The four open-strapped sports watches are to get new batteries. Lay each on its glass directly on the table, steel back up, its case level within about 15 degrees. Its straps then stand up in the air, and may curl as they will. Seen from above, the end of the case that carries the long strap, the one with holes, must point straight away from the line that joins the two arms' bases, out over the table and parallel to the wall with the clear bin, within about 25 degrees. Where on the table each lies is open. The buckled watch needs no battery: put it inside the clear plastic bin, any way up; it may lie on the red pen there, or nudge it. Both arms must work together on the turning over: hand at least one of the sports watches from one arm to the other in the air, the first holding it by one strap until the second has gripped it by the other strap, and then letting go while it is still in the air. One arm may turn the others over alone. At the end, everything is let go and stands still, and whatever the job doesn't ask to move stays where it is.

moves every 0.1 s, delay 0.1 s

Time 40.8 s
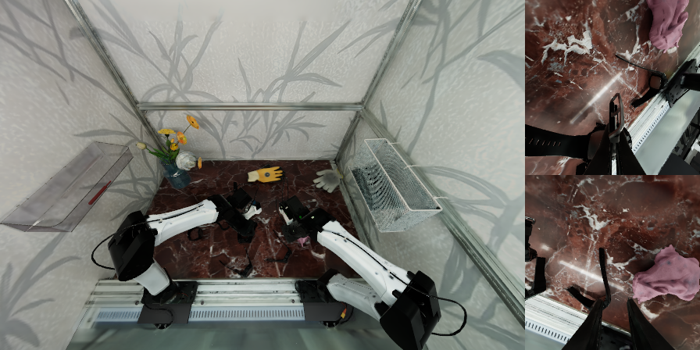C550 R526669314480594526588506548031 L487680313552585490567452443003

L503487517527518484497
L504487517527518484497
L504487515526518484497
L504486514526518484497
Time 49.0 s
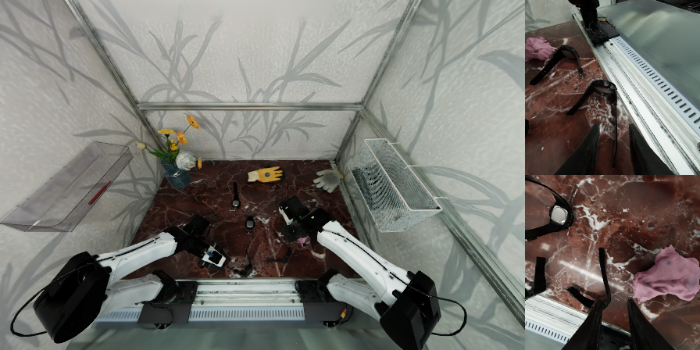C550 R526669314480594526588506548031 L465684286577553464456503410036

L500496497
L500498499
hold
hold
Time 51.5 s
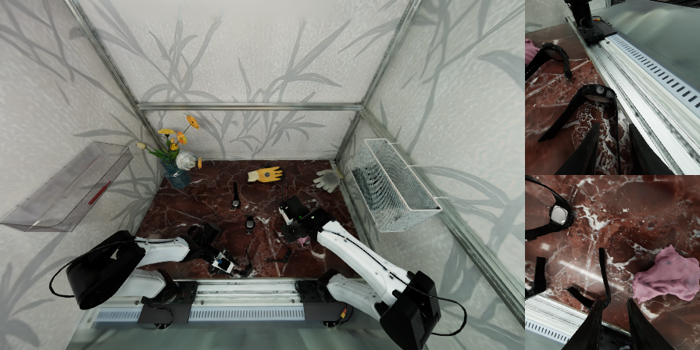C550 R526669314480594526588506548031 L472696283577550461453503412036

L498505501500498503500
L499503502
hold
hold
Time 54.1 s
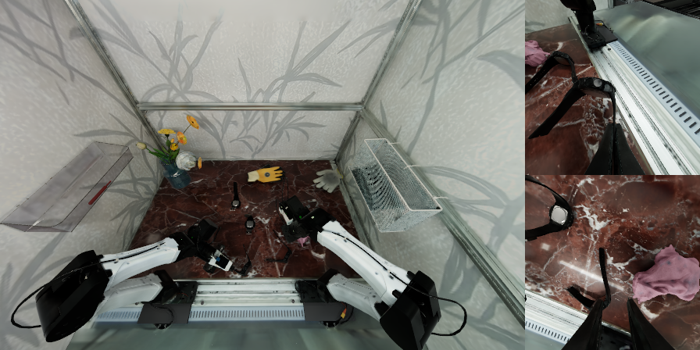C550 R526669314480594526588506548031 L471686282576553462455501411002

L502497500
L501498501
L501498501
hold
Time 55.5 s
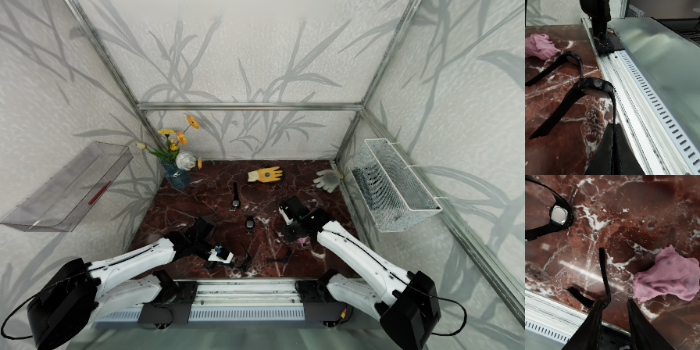C550 R526669314480594526588506548031 L471680284580549466470483406002

L495488505473481509498
L495487505474481509498
L495487505474481509498
L495488506474481509498
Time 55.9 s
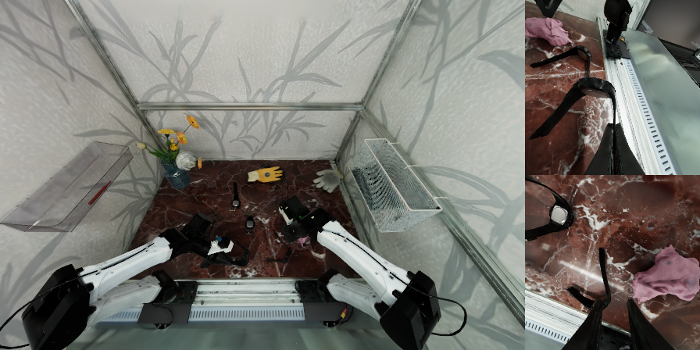C550 R526669314480594526588506548031 L470675285583547469488461409002

L495489506473481509498
L494491505473482509498
L494491505473482509498
L494492505473482509498
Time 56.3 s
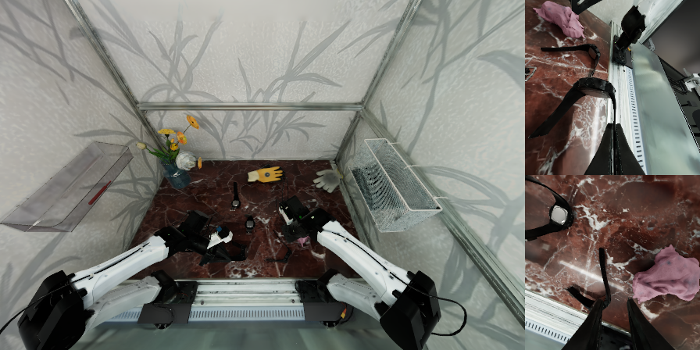C550 R526669314480594526588506548031 L469672286584546473504444418002

L494493505474482509498
L494494504474483509498
L494494504474483509498
L494495505474483509498
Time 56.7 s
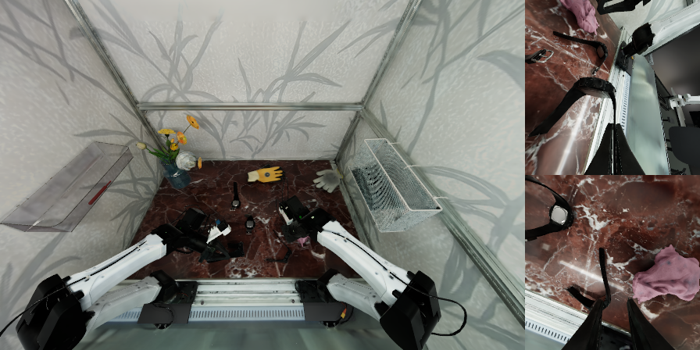C550 R526669314480594526588506548031 L468669287585546476522426437002

L494496505473483509498
L493497505473483509498
L493498505473483509498
L493500505473483510498
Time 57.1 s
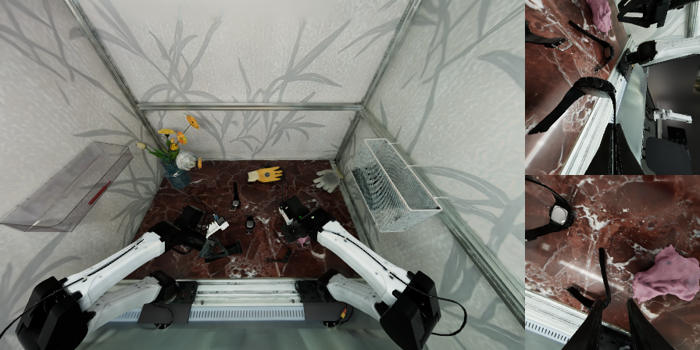C550 R526669314480594526588506548031 L467666289586547479535416458002

L494501505473483510498
L494502505473483510498
L493502505473482510498
L492503506472482510498
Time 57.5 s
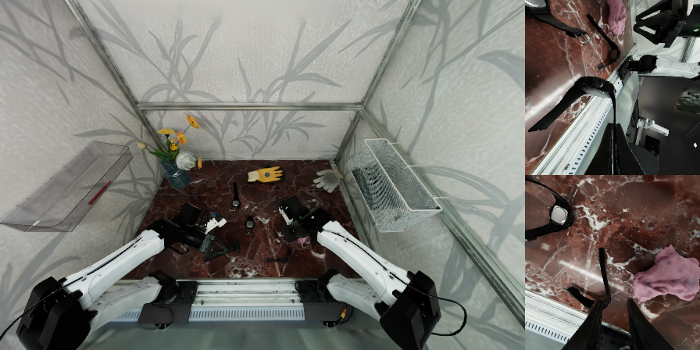C550 R526669314480594526588506548031 L466664290586548481546412484002

L492503506473482510498
L494504504479487508498
L496504501486491506498
L497504500491495505498
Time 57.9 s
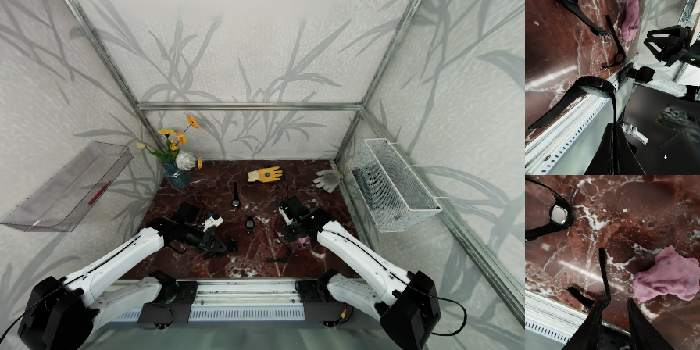C550 R526669314480594526588506548031 L465663291585549483551414505002

L497504500494496504498
L497504501495497504498
L497505501496497504498
L497504501497498503498
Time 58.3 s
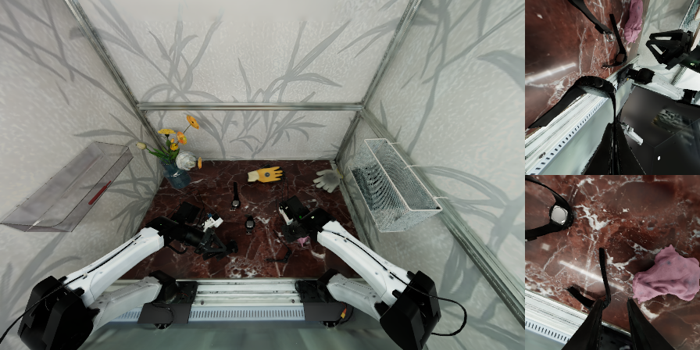C550 R526669314480594526588506548031 L465663291585550482552415509002

L497504501498498503498
L498504501
L499503501
L499502501
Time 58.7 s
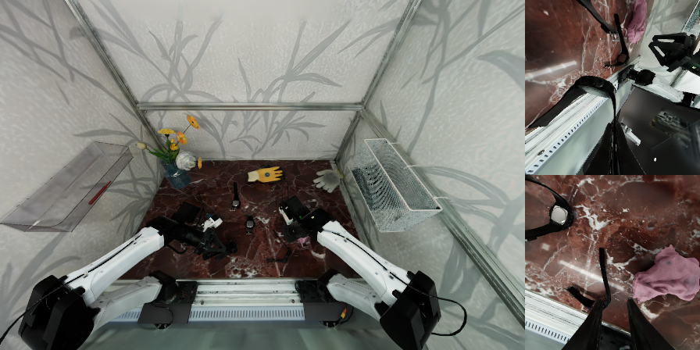C550 R526669314480594526588506548031 L464664291584551482553416513002

hold
hold
hold
L499500502494496502498
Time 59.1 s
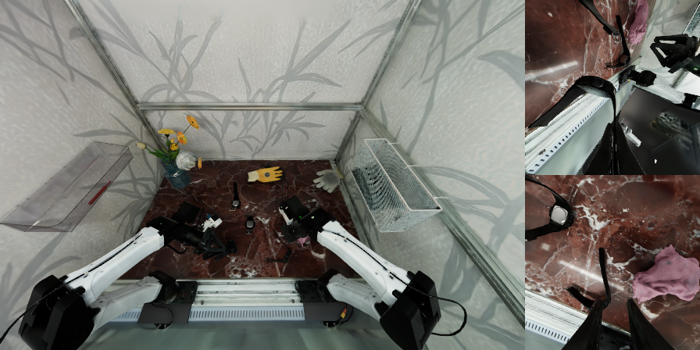C550 R526669314480594526588506548031 L464664291584552483554417513002

L497500504488492504498
L496500505482488506498
L495501505480486506498
L495501504478485507498
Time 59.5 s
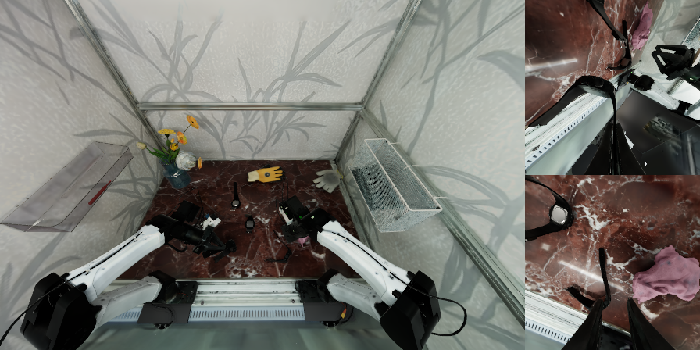C550 R526669314480594526588506548031 L464664293583553484555421528002

L494502504477484507498
L495502504477484508498
L494503504477484508498
L494504504476484508498
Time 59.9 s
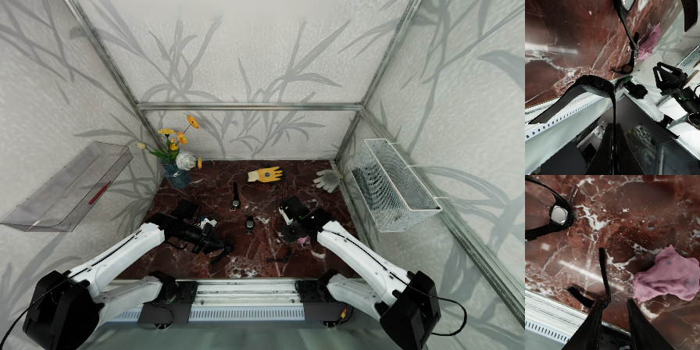C550 R526669314480594526588506548031 L463664295582556486554433551002

L494504504476484508498
L494505503476484508498
L494505503476484509498
L494506503476484509498
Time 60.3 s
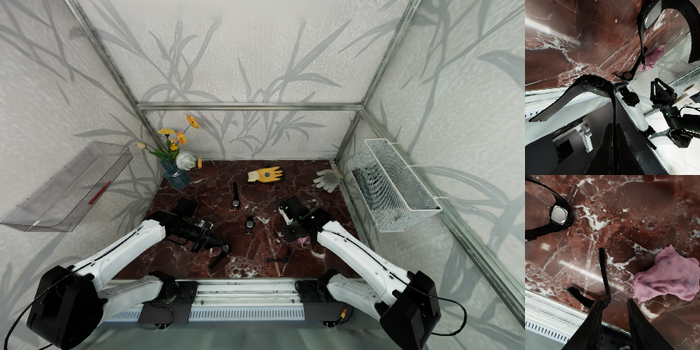C550 R526669314480594526588506548031 L462664297580559486549450572002

L494507504475483509498
L494508504475483509498
L494508504475483510498
L495509504476483510498
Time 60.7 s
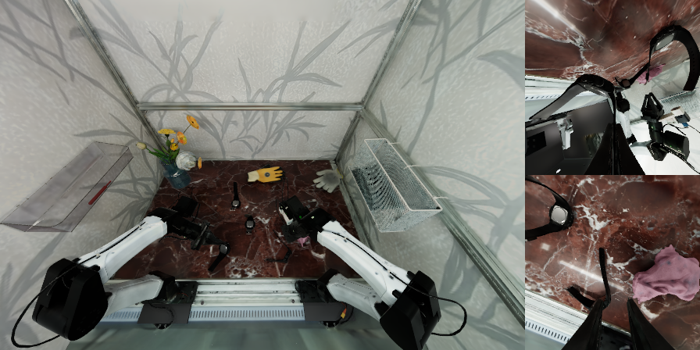C550 R526669314480594526588506548031 L461666300577562485540471587002

L495509504476483510498
L495510503476483510498
L495511504476482511498
L495511503476482511498
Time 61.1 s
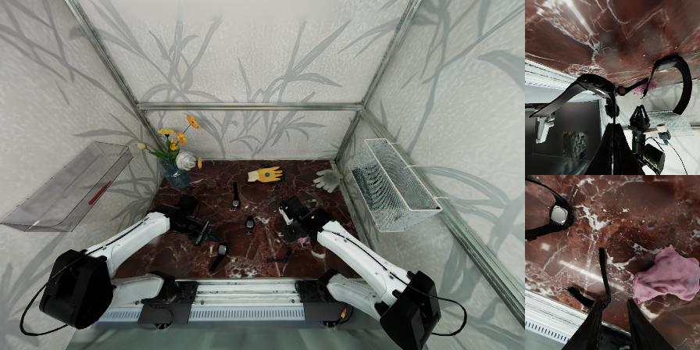C550 R526669314480594526588506548031 L460668303574566484527493596002

L495511502476482511498
L496511501476482510498
L497511501476482510498
L497517499480485508498
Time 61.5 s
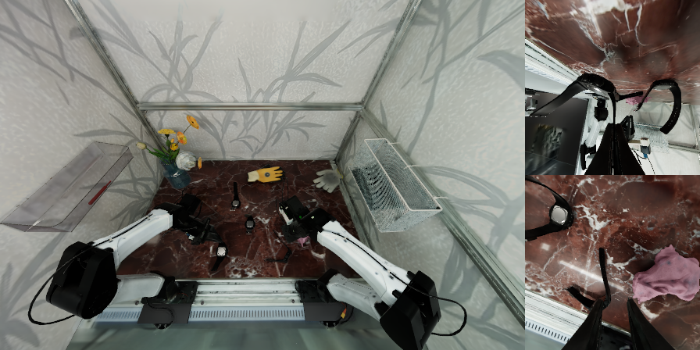C550 R526669314480594526588506548031 L460671305570569482511516598002

L498520499485489506498
L499522498489493505498
L498520495492495504498
L498518493493497503498
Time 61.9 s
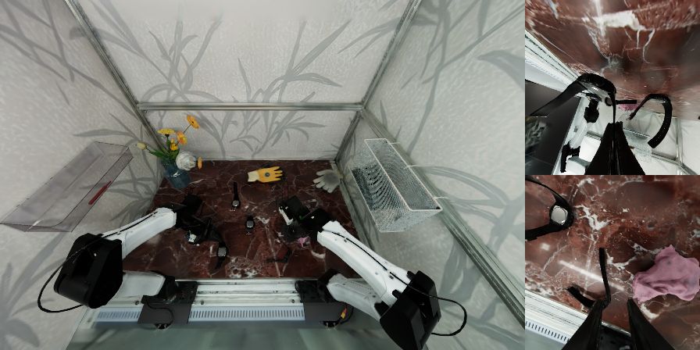C550 R526669314480594526588506548031 L460676307568570481501525597002

L498516492495498502498
L498516492495498502498
L498517491495499502498
L498516491495499501498
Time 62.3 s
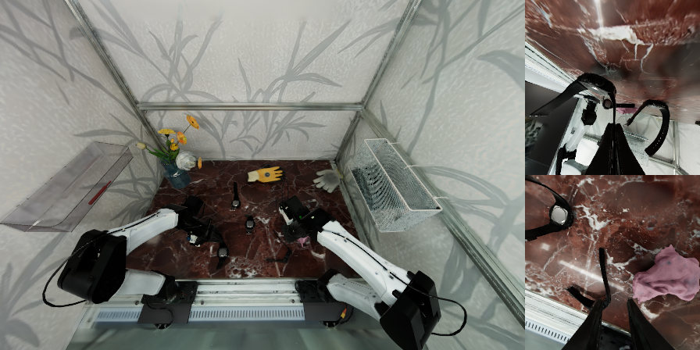C550 R526669314480594526588506548031 L460679308568571482500525597002

L499516491495499501498
L498513490495499501498
L498509491495499501498
L499507491495499501498
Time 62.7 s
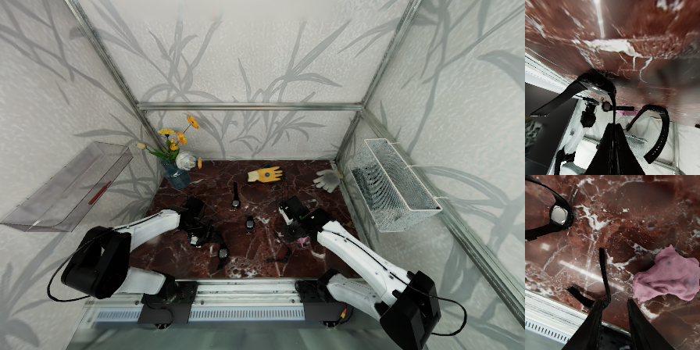C550 R526669314480594526588506548031 L460681308568571482500525597002

L498506490495499501498
L498506490495499501498
L498506489495499501498
L498505491495499501498
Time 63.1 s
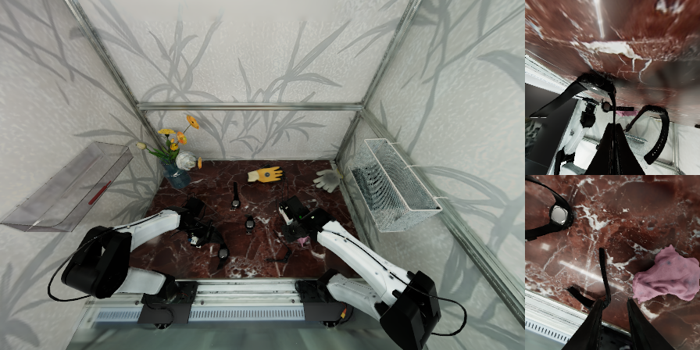C550 R526669314480594526588506548031 L459682307568571481500526596002

L499503494497500501498
L500501497
L500501497
L500500498
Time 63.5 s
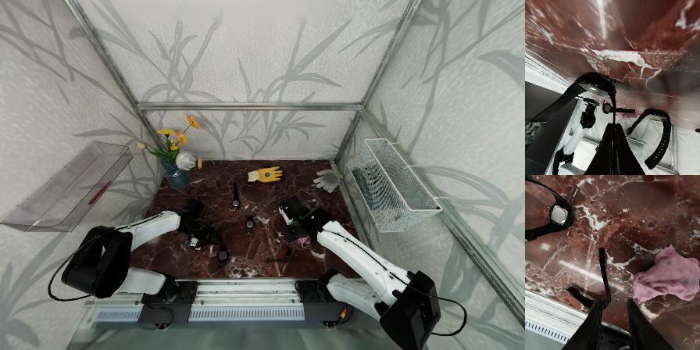C550 R526669314480594526588506548031 L459683306568571480499528596002

L500500498
L500500498
hold
hold
hold
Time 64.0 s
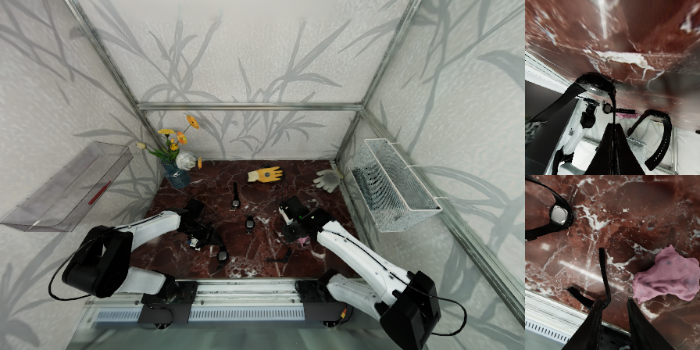C550 R526669314480594526588506548031 L459683305568571479499529596002

hold
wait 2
R497505498496497493506 L500500501500500500540
R493509495492494487506 L500500501500500500540
R491513493489492481500 L492493503500500500531
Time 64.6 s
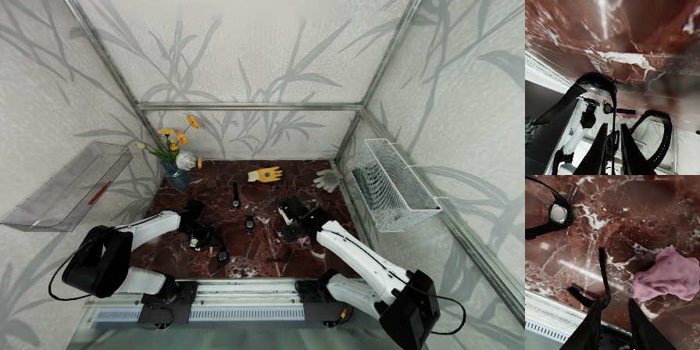C550 R524671313483596522586504550037 L459683305567571479499530595040

R492513493489491479500 L483486505500500500508
R497511492490493479500 L476480507
R500509492492494480500 L475479507
R502507492493496483500 L478482501
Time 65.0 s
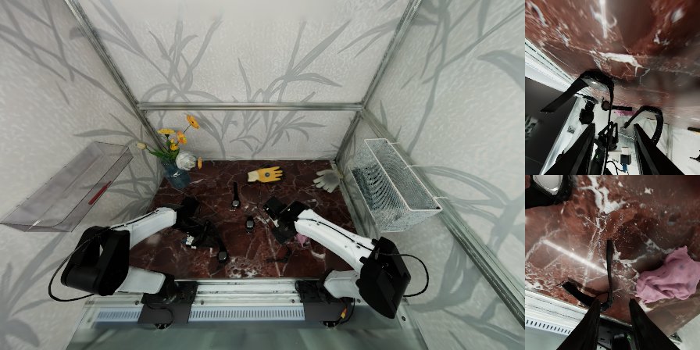C550 R520676311500599510580494560037 L453678309568570481496530595047

R503505493494497485500 L482484497500504500500
R504503494495498487500 L486486496500503500500
R504502495496498489500 L489488497
R504501496497498490500 L491489498
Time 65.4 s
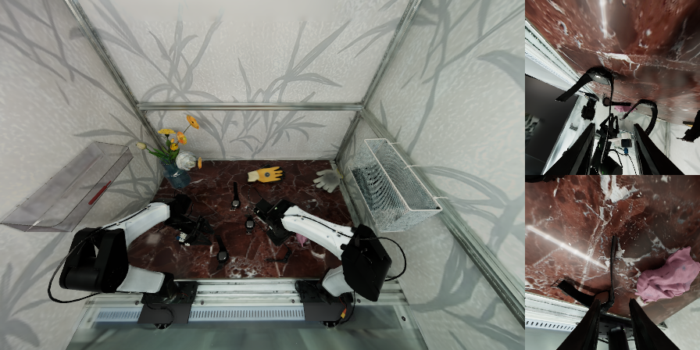C550 R519678310510599506576489564037 L449674309568570480497531595047

R504501496497499491500 L491490500
R504501496497499491500 L491490501
R504501496497499491500 L491490501
R504501496497499491500 L492491500
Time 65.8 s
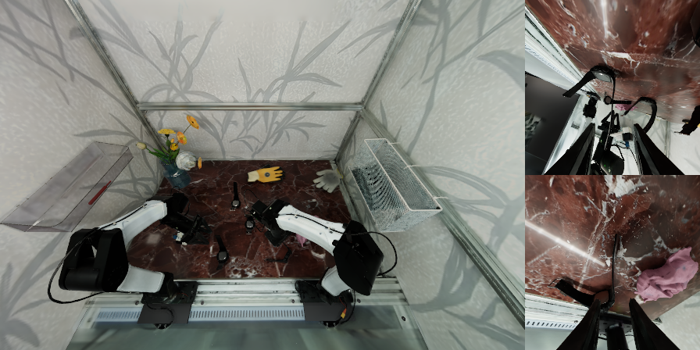C550 R518679309515599504574486566037 L447672309569570479497531595047

R505500496497499493500 L494494500
R506499497498500494500 L496496500
R506498497498500495500 L497497500
R506498497498500495500 L497498501
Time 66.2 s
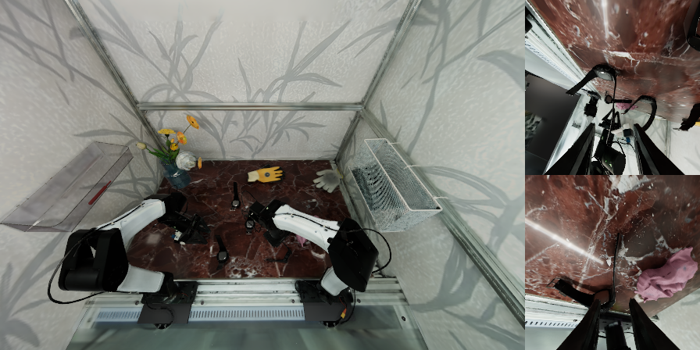C550 R518680309517599503573486567037 L446670308568570479498531595047

R505498498499500495500 L497498501
R505499498499500496500 L497498501
R503500498 L498498501
R502500499 L499499501
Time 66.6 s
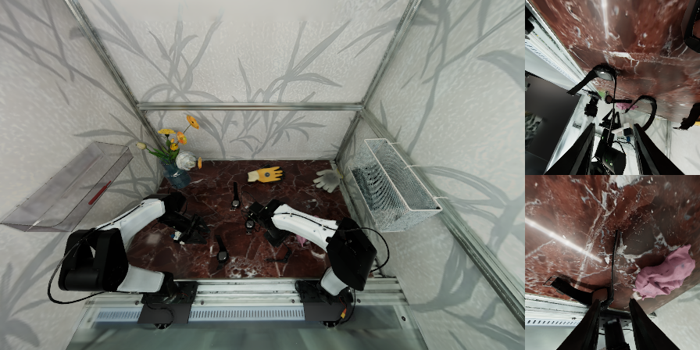C550 R519680309520598502572484567037 L446670309568570479498530595047

hold
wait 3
R501512501
R502522502
R502524502
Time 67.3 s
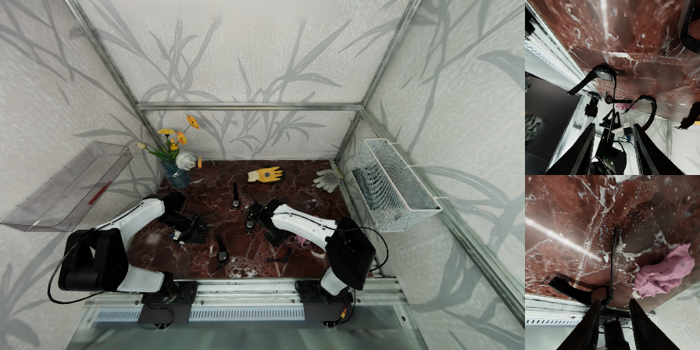C550 R519681309521598502572483567037 L446670309568570479499530595047

R504526501499500501500
R503524503
R503523503
R503521503
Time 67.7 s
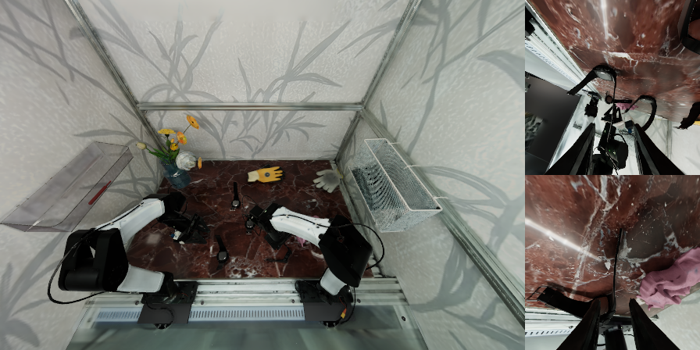C550 R520687308522598501573483567037 L446670309568570479499530595047

R502518503
R502516502
R503513502
R504513501
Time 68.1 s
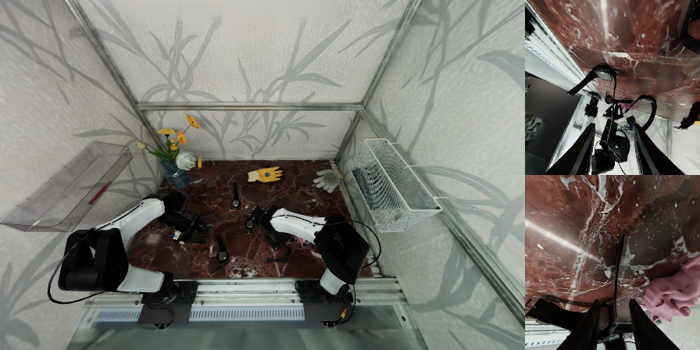C550 R520691309521598502573483567037 L446670309568570479499530595047

R504514501
R504514500
R504511500
R504508500
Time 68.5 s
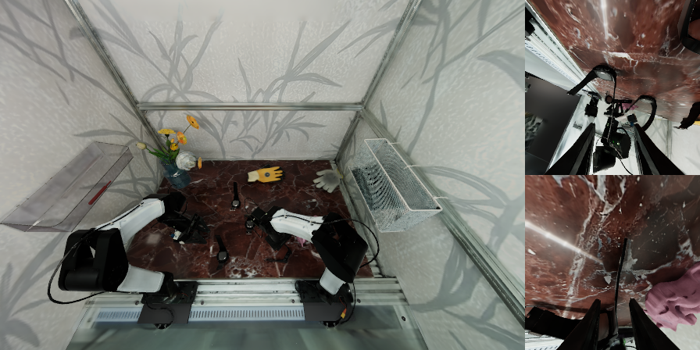C550 R521693309521598502573483567037 L446670309568570479499530595047

R504506500
R504506499
R504506499
R504506498
